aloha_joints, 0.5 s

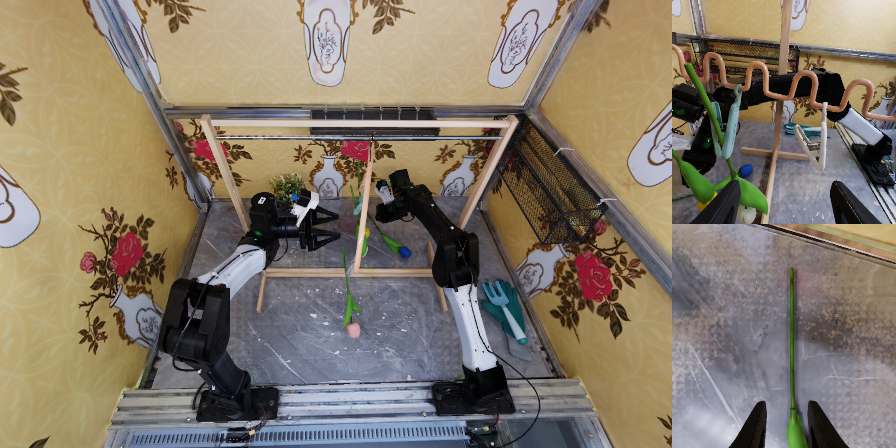R joints 14 148 139 -53 -11 -5, 581 -131 77, 41 28 -87, 38 -92 -11, 29. L joints -14 95 63 30 74 -3, 352 51 307, 3 -100 -1, -100 -3 9, 65. Camera -129 62 894, 64 -2 -77, -2 -100 1
[-0.246, 1.663, 1.102, 0.520, 1.296, -0.055, 0.71, 0.246, 2.588, 2.429, -0.927, -0.188, -0.089, 0.32]

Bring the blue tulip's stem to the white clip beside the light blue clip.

[-0.246, 1.663, 1.102, 0.520, 1.296, -0.055, 0.73, 0.249, 2.601, 2.437, -0.943, -0.193, -0.086, 0.33]
